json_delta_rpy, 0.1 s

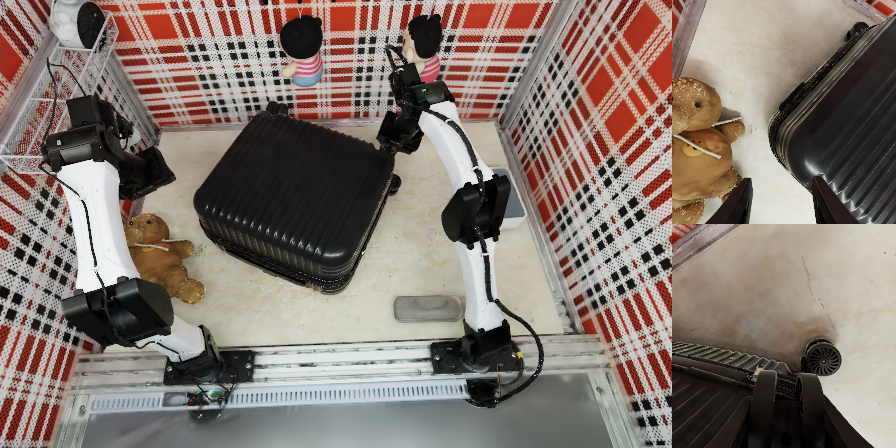R 502 -148 182, 34 15 -93, -34 -90 -27, 46. L 321 363 295, 44 -9 -89, 31 -92 25, 40. Camera -166 17 930, 50 -1 -86, -4 -100 -1

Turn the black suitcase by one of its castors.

{"right": {"position": {"x": 0.2, "y": -0.6, "z": 0.0}, "grip": 0.03}, "left": {"position": {"x": 8.8, "y": 0.2, "z": -6.1}, "rotation": {"roll": -2.2, "pitch": 1.9, "yaw": 2.6}, "grip": 0.33}}
